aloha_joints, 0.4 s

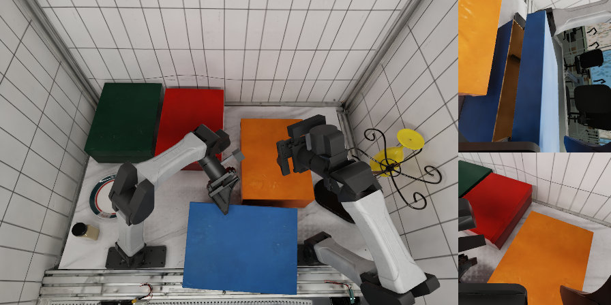R joints 24 61 77 -56 0 0, 245 -197 286, 70 31 -64, 40 -92 0, 74. L joints -43 113 95 -85 61 34, 128 1 179, -67 -57 -48, -56 -3 83, 74. Camera -87 -1 959, 46 -2 -89, -1 -100 1
[-0.750, 1.970, 1.655, -1.482, 1.058, 0.600, 1.00, 0.416, 1.057, 1.340, -0.984, 0.002, 0.003, 1.00]

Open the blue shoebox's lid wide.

[-0.755, 1.936, 1.652, -1.477, 1.026, 0.580, 1.00, 0.416, 1.057, 1.340, -0.984, 0.002, 0.003, 1.00]
